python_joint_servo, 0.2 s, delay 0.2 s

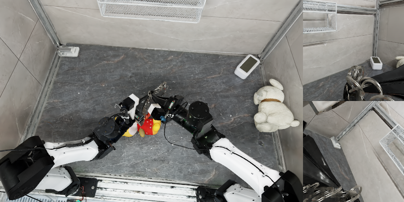R joints 39 75 40 30 -16 -47, 301 -5 276, 58 81 -7, 60 -36 71, 2. L joints -46 82 27 65 -9 4, 303 26 257, 79 -60 15, -60 -80 -3, 2. Camera -47 -12 924, 46 2 -89, 8 -100 1
right.servo_j([0.687, 1.301, 0.702, 0.524, -0.276, -0.817])
right.gripper.move(0.002)
left.servo_j([-0.809, 1.430, 0.464, 1.134, -0.157, 0.075])
left.gripper.move(0.002)

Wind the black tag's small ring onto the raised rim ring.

right.servo_j([0.690, 1.306, 0.704, 0.527, -0.269, -0.817])
right.gripper.move(0.000)
left.servo_j([-0.808, 1.429, 0.464, 1.131, -0.143, 0.074])
left.gripper.move(0.000)
